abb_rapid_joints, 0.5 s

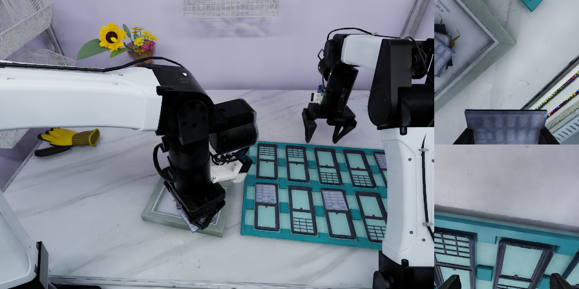R joints 2 133 115 -79 -5 -2, 421 -280 57, -14 8 -99, 5 -100 -8, 69. L joints -64 98 81 -73 0 -11, 133 30 126, -1 1 -100, -80 -60 0, 51. Camera -148 -32 558, 73 5 -68, 5 -100 -2
T_ROB_R: MoveAbsJ [1.7,132.8,115.3,-79.4,-4.7,-2.2], vmax, fine, tool0;
T_ROB_R: g_MoveTo 69.4;
T_ROB_L: MoveAbsJ [-63.7,98.2,80.6,-73.4,-0.1,-10.6], vmax, fine, tool0;
T_ROB_L: g_MoveTo 50.8;

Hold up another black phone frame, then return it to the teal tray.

T_ROB_R: MoveAbsJ [1.0,142.8,129.8,-92.1,-2.7,5.3], vmax, fine, tool0;
T_ROB_R: g_MoveTo 70.5;
T_ROB_L: g_MoveTo 46.8;
